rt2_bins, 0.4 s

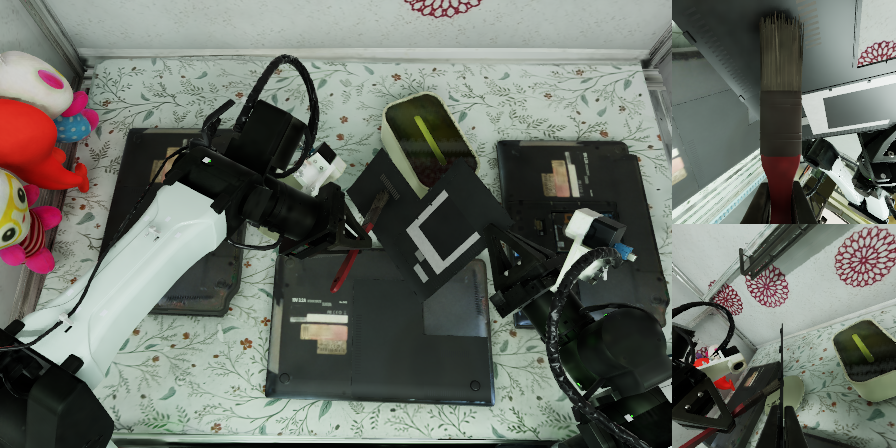R 272 -181 250, 89 45 -4, 33 -72 -60, 2. L 288 -17 203, -16 -77 -62, 1 -63 77, 12. Camera 54 23 821, 39 -2 -92, -5 -100 0

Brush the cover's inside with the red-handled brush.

0 128 128 128 128 128 127 255 89 109 130 129 129 129 255
